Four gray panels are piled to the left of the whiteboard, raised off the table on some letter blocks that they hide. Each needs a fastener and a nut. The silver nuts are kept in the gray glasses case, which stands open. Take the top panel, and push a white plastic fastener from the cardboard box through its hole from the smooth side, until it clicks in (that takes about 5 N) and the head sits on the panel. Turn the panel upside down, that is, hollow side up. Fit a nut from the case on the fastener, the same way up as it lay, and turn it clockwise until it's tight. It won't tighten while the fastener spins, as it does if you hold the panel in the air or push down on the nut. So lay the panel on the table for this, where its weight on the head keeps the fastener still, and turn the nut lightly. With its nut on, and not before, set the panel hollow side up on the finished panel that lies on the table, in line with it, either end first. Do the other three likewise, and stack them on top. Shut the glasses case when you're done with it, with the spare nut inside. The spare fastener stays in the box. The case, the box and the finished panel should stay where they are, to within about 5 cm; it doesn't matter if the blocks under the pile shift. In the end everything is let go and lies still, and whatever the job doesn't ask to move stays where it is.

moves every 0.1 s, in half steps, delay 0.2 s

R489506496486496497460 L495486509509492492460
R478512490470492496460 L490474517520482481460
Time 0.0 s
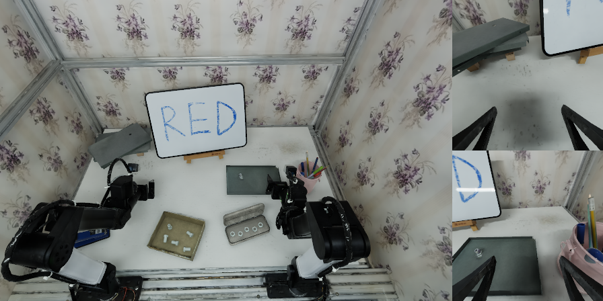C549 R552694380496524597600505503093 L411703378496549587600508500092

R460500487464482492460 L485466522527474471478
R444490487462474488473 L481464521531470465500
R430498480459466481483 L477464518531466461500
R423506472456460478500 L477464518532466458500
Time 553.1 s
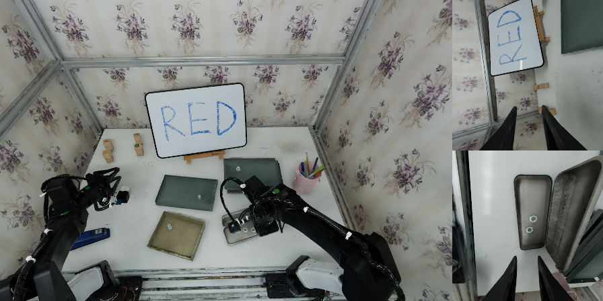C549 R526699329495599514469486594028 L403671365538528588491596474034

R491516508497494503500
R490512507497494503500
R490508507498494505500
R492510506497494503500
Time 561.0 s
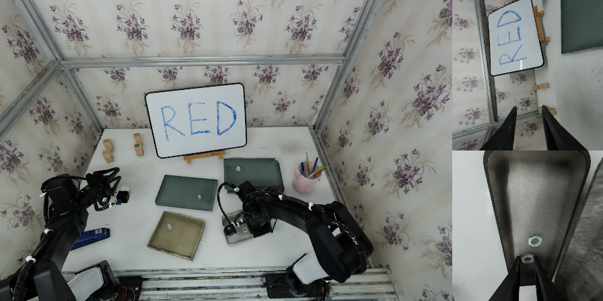C549 R524716332498600506467494594019 L403671365538528588491596474034

hold
R506482489496500495490
R513464479491500493490
R516444476490500491504
R520436472487500490500
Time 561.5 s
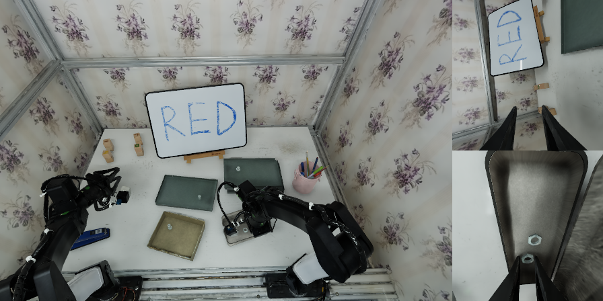C549 R525715332498600505467495594018 L403671365538528588491596474034

R512414477491504493490
R504396483492508497490
R477398503498520505504
R457412516502530510500
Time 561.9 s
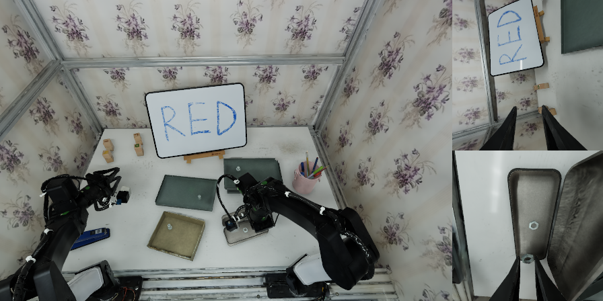C549 R525703332499600503467497594018 L403671365538528588491596474034

R444446522500538511490
R438470529496544511490
R453492522494538507504
R448500531495540509500
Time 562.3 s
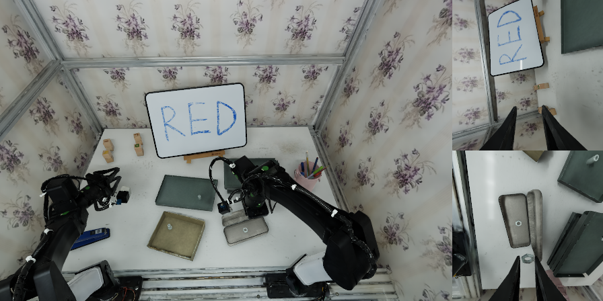C549 R517687337493599509479490597018 L403671365538528588491596474034

R440502539498544512490
R445502534500536511490
R439508539501540513504
R431512547501542513500
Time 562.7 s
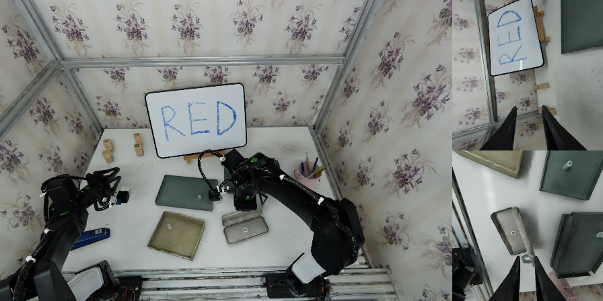C549 R510686341491599508497491600018 L403671365538528588491596474034

R438512544501536513490
R434518548501540513490
R431520547499544513504
R439516541501536513500
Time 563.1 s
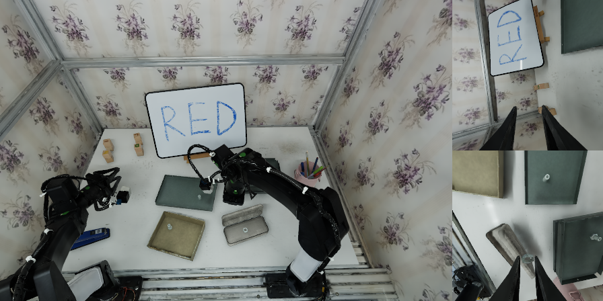C549 R502687347489599510515492599018 L403671365538528588491596474034

R435522545501538513490
R431524547501544513490
R439518541501536513504
R434524544501538513500
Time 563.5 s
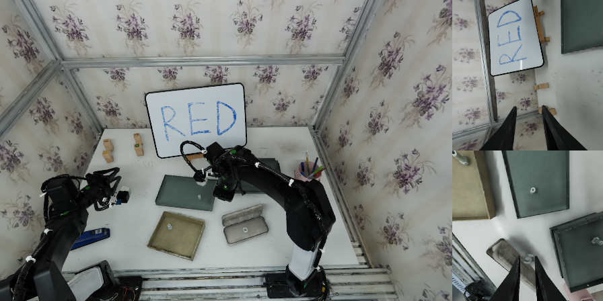C549 R494689353487599511532494594018 L403671365538528588491596474034

R431524547501544513490
R439520541503536512490
R439526541504534514504
R447528538503532512500
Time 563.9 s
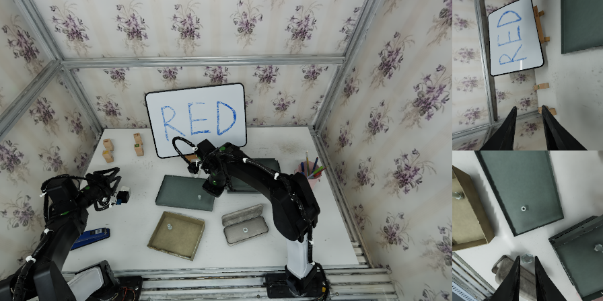C549 R485692359485598513549496587018 L403671365538528588491596474034

R441526545506532513490
R447526538505526511490
R461530525503520507504
R473532518504514505500
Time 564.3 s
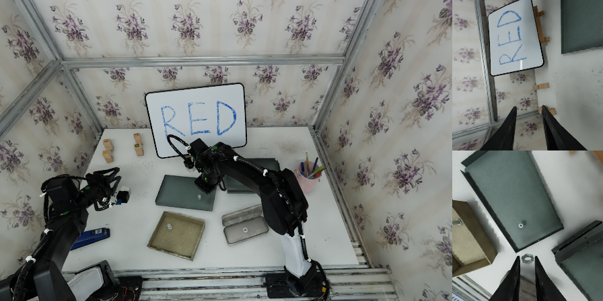C549 R478695363482597515561499580018 L403671365538528588491596474034

R478534514503510503490
R481534512503508501490
R486538508502506499504
R488542507
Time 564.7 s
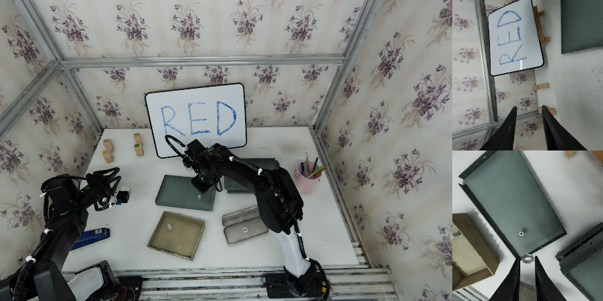C549 R476697365481597516565500576018 L403671365538528588491596474034

R489542505502504499490
R490544502499506498490
R493540503499504498504
R493536503
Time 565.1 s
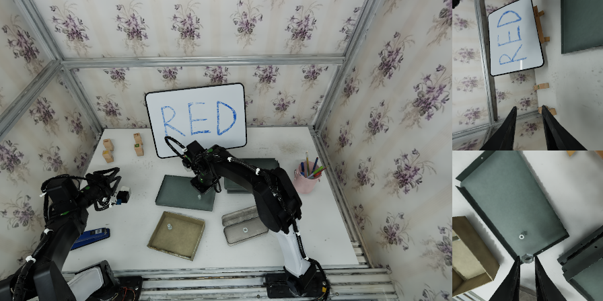C549 R475699365481597516566501575018 L403671365538528588491596474034

R493530503501504497490
R493528503
R494528502501502497504
R494528502
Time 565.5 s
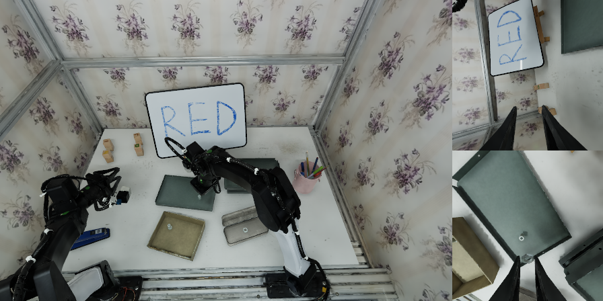C549 R474700365481597516567501574018 L403671365538528588491596474034

R496524502501502497490
R498516501
R499506503502502499504
hold
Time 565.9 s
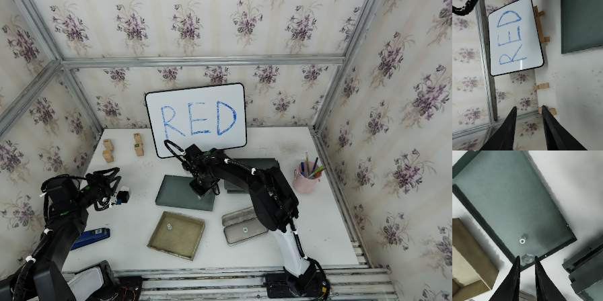C549 R474704365482597515567501574018 L403671365538528588491596474034

R501498502502500499490
hold
R502498499500500500504
hold
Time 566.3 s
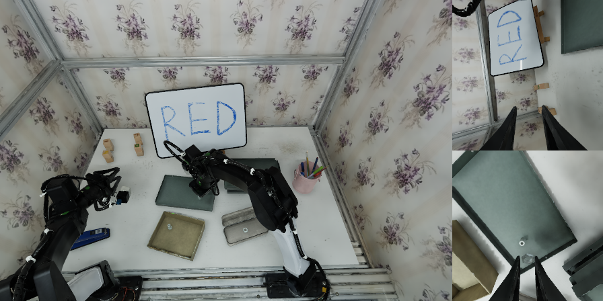C549 R473704365482597516568500574018 L403671365538528588491596474034

R498504496500500500490
R496508495
R494512496500500500504
R492514497
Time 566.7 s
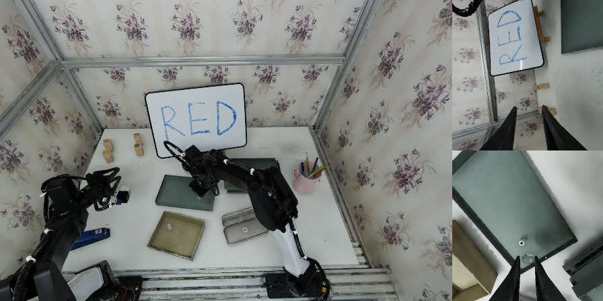C549 R474705365483597516568500574018 L403671365538528588491596474034

R493512499501500502490
R493516499
R493518499500500500504
R493514499
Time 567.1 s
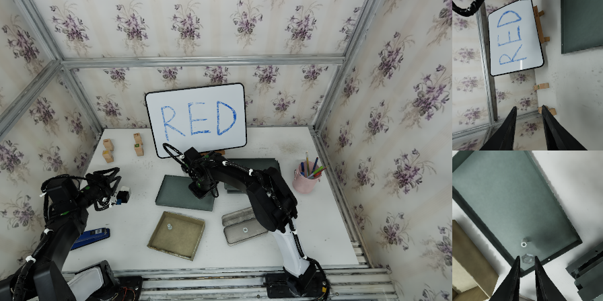C549 R473706364482597516568500574018 L403671365538528588491596474034

R496510500500500500490
R498506501
R499504503500502500504
R499504503
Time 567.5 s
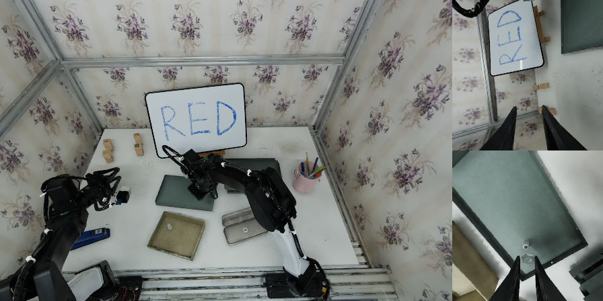C549 R472708364482597516567500574018 L403671365538528588491596474034

R499504503500502500490
hold
R498502501500500500504
hold
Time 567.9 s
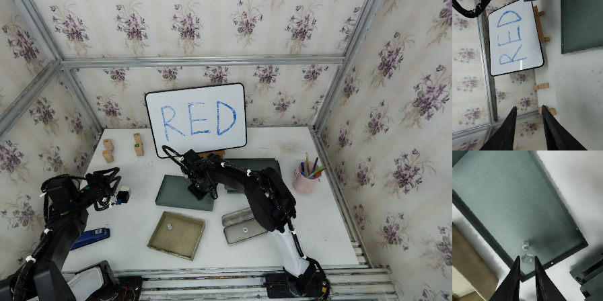C549 R472708364482597516568500573018 L403671365538528588491596474034

R500498500500500500490
hold
R500498500500500500504
R498504501
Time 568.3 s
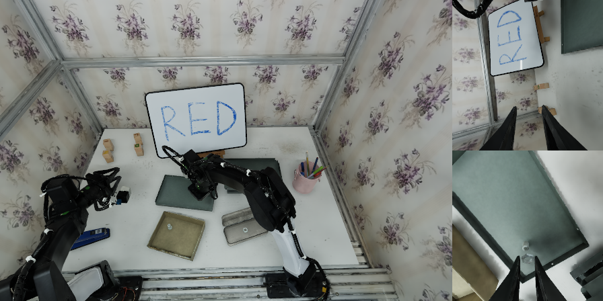C549 R472708364482597516568500573018 L403671365538528588491596474034

R496510500500500500490
R494516501
R493518499500500500504
R495516498
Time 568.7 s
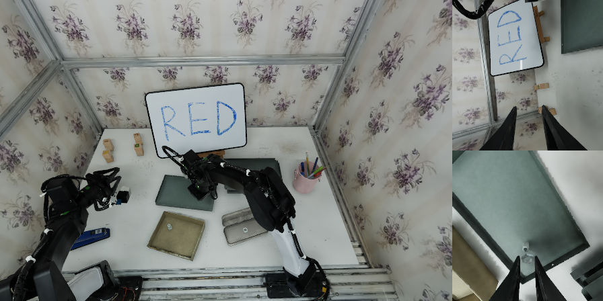C549 R472709364482597516568500573018 L403671365538528588491596474034

R497514499500500500490
R499512498
R500512500500500500504
R500510500
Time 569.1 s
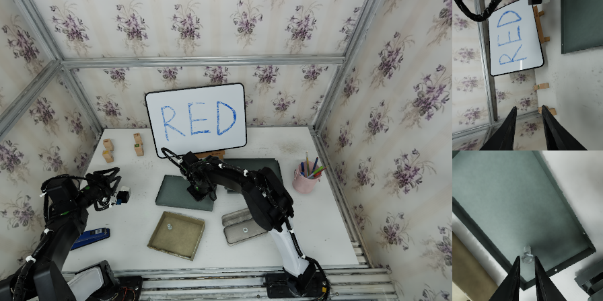C549 R471711364482597516568500573018 L403671365538528588491596474034

R498510501500500500490
R497512503
R495512504498500501504
R493510505
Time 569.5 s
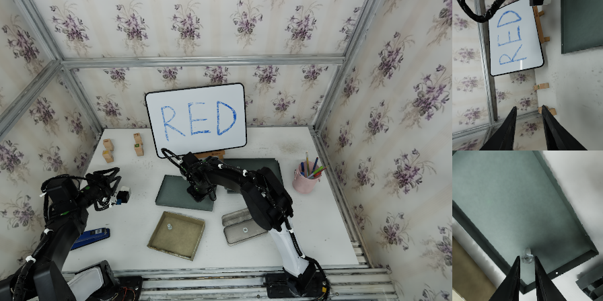C549 R470712365482597517568500573018 L403671365538528588491596474034

R492506508500500500490
R492500508509454492490
R492500508517408484504
R492498508525368478500
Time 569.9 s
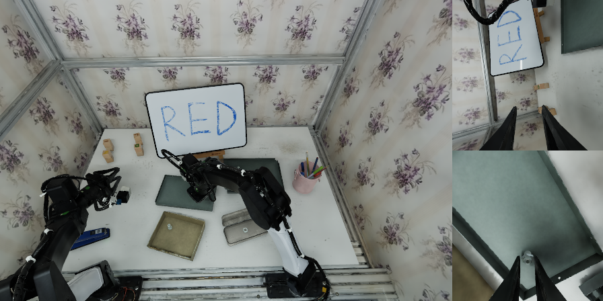C549 R470714365483597516567500574018 L403671365538528588491596474034

R493498505529348477490
R493498505530338474490
R495500504532334473504
R495500504524378481500
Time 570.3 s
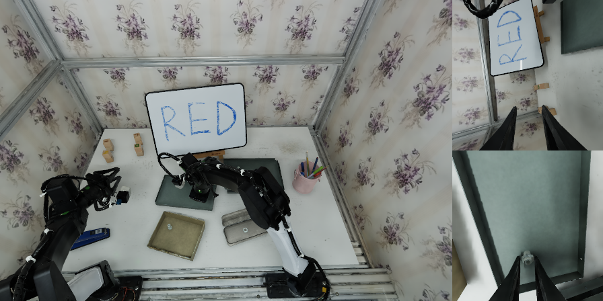C549 R470714365483597516526489596018 L403671365538528588491596474034

R495496504515422489490
R494496502508458494490
R496496502504478498504
R497496503502486499500
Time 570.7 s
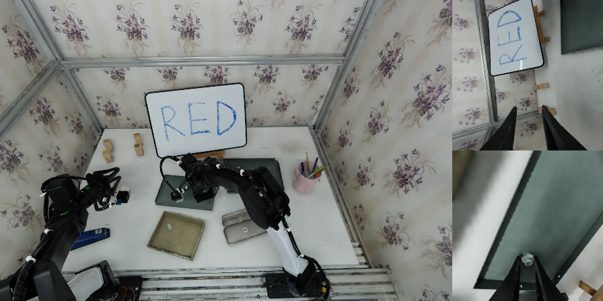C549 R470714365483597516462478590018 L403671365538528588491596474034

R497496503503492501490
R496496502
R496496502501498502504
R497496503
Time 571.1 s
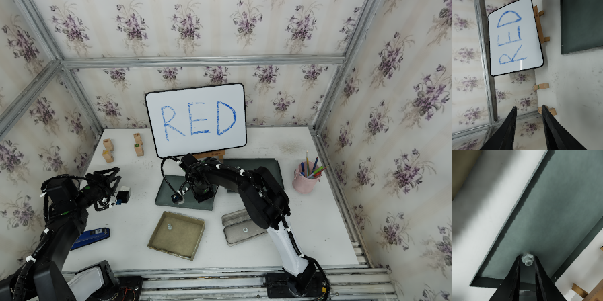C549 R471714366483597516455478586018 L403671365538528588491596474034

R496496502499502503490
R496496502
R496496502499502503504
R496496502
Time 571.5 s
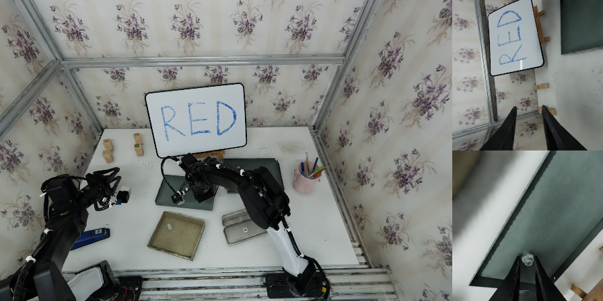C549 R471714366483597516454478586018 L403671365538528588491596474034

R496496502501502502490
R496498500
R496496502501502502504
R497498503
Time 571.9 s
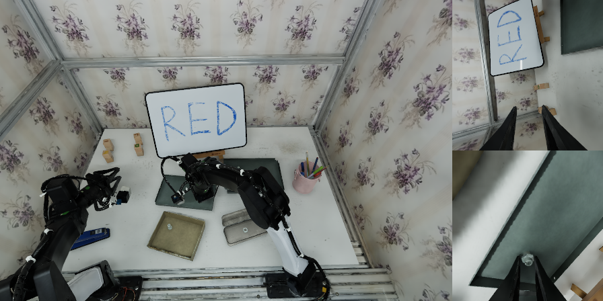C549 R470714366483597516454478586018 L403671365538528588491596474034

R496498502501500502490
R496498502
R496498502501500502504
hold
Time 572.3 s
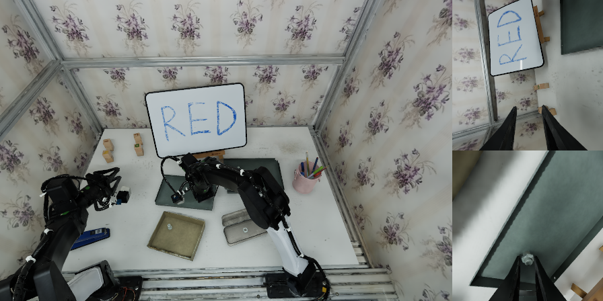C549 R470714366483597516454478586018 L403671365538528588491596474034

R498498501501500502490
hold
R498498501500500500504
hold
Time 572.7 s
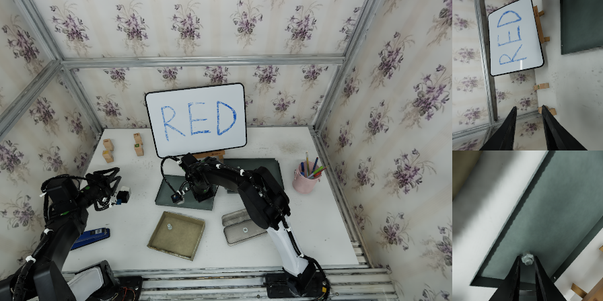C549 R470714366483597516454478586018 L403671365538528588491596474034

R505506496497500497490
R513518490495500493490
R519524483489500485504
R525528478482498477500
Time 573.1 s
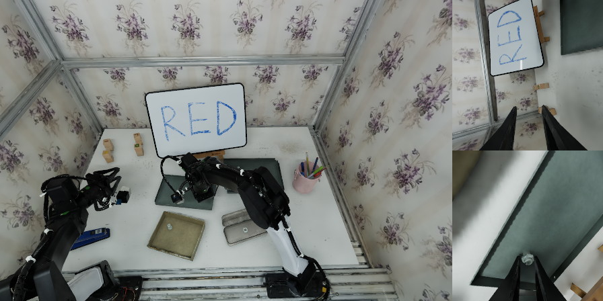C549 R470714366482597516455477586018 L403671365538528588491596474034

R527528477478498470490
R529524477476498469490
R529522477477498466504
R530516474477498466500
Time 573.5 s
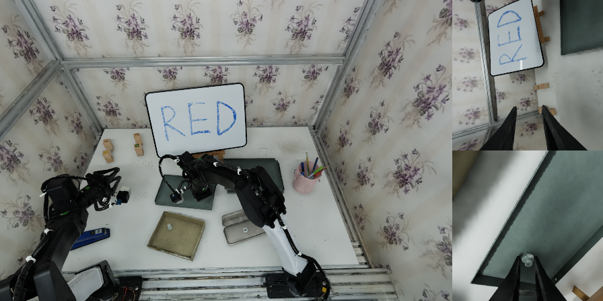C549 R470715366488599511454484587018 L403671365538528588491596474034

R530516474476496465490
R532514473476496465490
R527516477482496468504
R523516482487496475500
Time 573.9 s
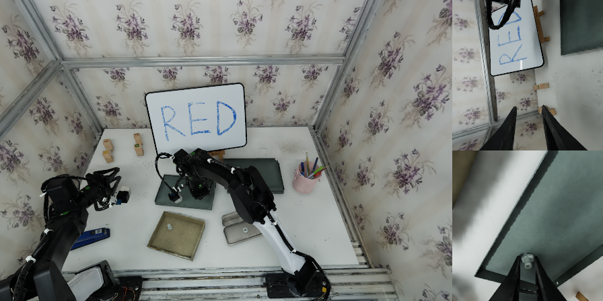C549 R470715366498600502453497588018 L403671365538528588491596474034

R518518486491496480490
R512518488493496483490
R509520492494496485504
R507520495496496486500
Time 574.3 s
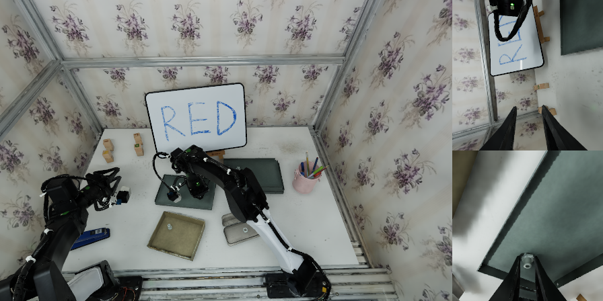C549 R470715366504600498453504588018 L403671365538528588491596474034

R508520494493452490490
R508522492492406492490
R508522492489368494504
R508522492487350495500
